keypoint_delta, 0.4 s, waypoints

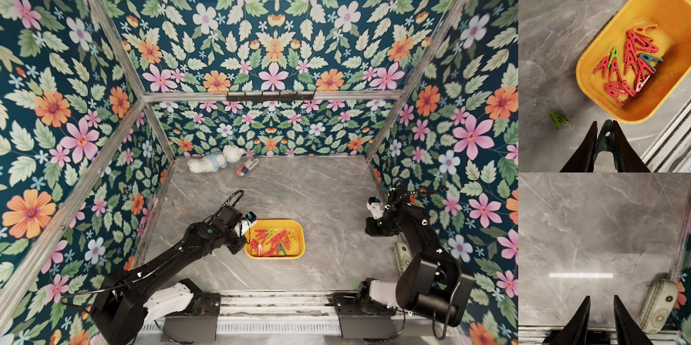R 439 798 346, -1 98 20, 100 1 0, 31. L -79 793 314, 34 90 29, 64 0 -77, 20. Camera 904, -1 77 63, 100 1 0

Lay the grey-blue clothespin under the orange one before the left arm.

R500500500504500501495500501 L464510501479494547478497512
